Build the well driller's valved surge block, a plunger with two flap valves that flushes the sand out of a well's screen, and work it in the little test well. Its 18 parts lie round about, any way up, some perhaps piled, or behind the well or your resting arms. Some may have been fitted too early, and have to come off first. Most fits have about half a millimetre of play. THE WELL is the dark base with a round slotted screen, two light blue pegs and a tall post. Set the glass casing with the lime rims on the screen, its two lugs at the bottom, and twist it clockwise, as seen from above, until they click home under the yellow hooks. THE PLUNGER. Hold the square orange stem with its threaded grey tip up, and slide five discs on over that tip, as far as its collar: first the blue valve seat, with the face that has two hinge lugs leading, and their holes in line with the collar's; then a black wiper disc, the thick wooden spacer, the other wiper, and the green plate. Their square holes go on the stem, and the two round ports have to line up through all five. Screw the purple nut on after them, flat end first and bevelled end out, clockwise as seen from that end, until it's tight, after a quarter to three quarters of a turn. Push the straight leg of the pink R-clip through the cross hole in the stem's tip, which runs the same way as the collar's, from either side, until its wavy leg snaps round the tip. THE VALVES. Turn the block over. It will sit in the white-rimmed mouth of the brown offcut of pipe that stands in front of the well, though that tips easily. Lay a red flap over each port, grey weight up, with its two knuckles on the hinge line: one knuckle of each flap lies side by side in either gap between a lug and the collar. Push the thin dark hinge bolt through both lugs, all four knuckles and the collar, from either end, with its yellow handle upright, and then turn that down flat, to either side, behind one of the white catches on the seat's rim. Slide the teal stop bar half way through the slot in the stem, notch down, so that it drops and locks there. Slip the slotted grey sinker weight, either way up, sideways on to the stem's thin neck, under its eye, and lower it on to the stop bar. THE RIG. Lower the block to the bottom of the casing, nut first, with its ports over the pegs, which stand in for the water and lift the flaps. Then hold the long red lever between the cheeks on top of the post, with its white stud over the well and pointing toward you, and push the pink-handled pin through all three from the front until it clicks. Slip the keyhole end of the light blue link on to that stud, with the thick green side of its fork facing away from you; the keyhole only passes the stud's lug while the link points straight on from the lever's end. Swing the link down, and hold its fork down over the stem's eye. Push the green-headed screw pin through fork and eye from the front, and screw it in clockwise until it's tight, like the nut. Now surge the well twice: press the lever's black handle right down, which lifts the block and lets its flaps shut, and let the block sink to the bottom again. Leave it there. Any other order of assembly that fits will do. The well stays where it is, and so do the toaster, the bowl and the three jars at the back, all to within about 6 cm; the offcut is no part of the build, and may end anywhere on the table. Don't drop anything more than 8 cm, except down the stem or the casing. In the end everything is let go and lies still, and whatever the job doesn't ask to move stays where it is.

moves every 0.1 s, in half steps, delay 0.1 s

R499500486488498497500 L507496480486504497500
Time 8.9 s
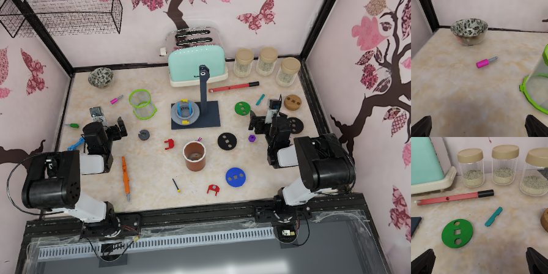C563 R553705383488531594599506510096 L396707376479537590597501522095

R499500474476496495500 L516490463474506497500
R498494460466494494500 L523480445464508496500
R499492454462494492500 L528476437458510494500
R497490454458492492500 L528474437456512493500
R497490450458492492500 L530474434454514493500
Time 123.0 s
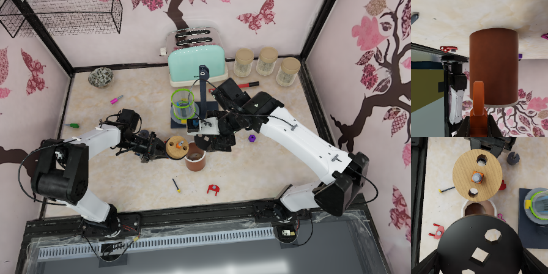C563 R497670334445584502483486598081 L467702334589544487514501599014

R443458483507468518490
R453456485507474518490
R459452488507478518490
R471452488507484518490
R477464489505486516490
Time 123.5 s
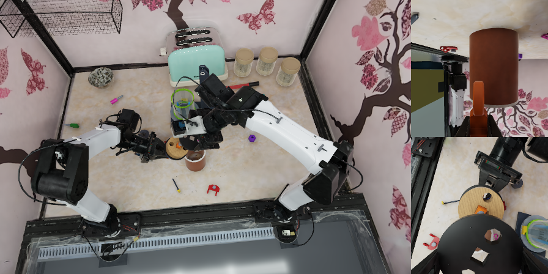C563 R487668333443582496469483594081 L467702334589544487514501599014

R485476487503490514490
R483480489503490514490
R483486489501492514490
R485490489501492512490
R485496487499492512490
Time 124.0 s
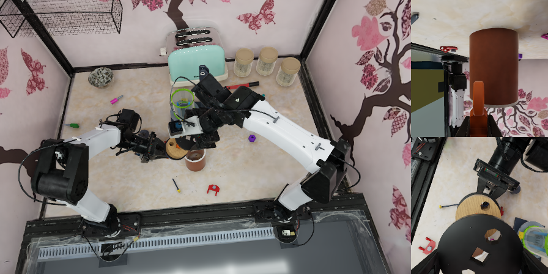C563 R484668333441581496467481592081 L467702334589544487514501599014

R487494487499492510490
R491488487499492510490
R493482490499494512490
R495480488499494512490
R497480488499494512490
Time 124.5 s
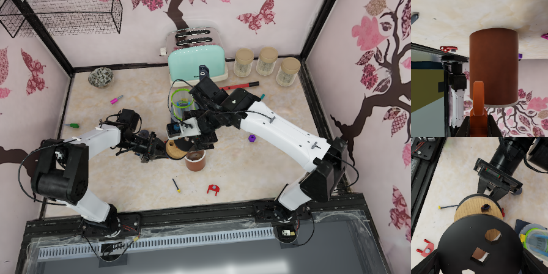C563 R483670333441581495466481592081 L467702334589544487514501599014

R497480486499494510490
R499480488499494510490
R500478492502496508490
R502482494504498506490
R504486496
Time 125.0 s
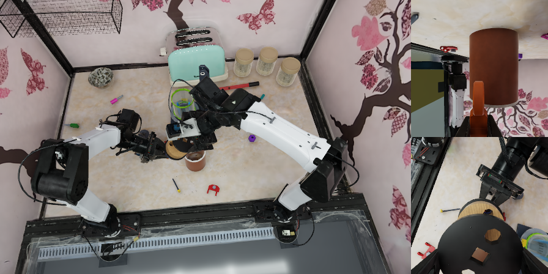C563 R482669332439579493465481592081 L467702334589544487514501599014

R502492500
hold
R500504502
R500504502
R500504502
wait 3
R500504502
hold
hold
R494510502
R488516501
R486522503
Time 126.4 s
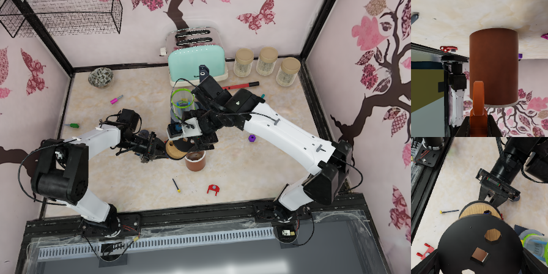C563 R482667332437578494465479591081 L467702334589544487514501599014

R486526503
R488524505
R490524505
R490522505
R490524503
